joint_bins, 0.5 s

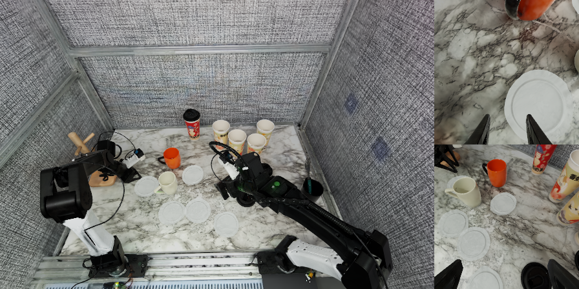R joints 40 58 48 -29 -2 -1, 242 -96 218, 58 51 -63, 66 -75 0, 93. L joints 13 103 64 -36 23 54, 371 319 63, 31 -33 -89, -70 -71 2, 40. Camera -170 -67 874, 66 0 -75, -2 -100 -2

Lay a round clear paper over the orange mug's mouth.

114 102 128 103 133 132 255 128 128 128 128 128 128 110
